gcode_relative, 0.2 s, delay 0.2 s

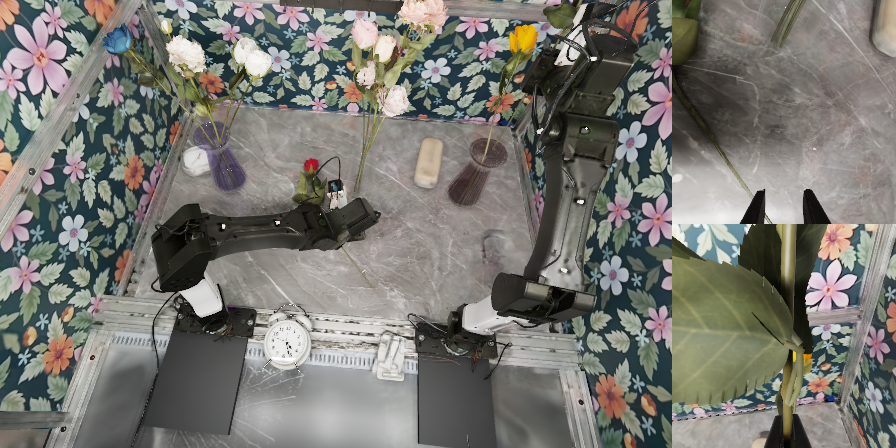R 427 -354 513, 98 -8 -18, -9 -99 -7, 4. L 247 -16 130, 58 -21 -78, 7 -95 31, 24. Camera -183 -6 946, 46 3 -89, 8 -100 1

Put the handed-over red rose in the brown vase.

T1 G91 G1 X0.3 Y0.1 Z0.0 A0.0 B0.0 C0.0 S0.0
T2 G91 G1 X-6.4 Y-4.4 Z-8.5 A0.6 B6.3 C5.1 S23.8
